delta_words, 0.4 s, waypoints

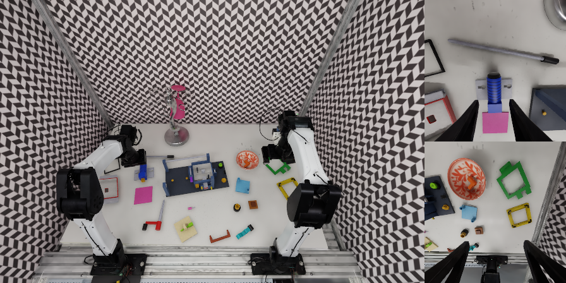R 262 682 445, -1 100 9, 100 0 1, 90. L -362 796 516, -2 97 24, 98 -2 18, 49. Camera 880, -1 77 63, 100 1 0

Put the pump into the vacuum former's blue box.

R right 0 L left 3 down 7 ccw 1 tipleft 1 close 1
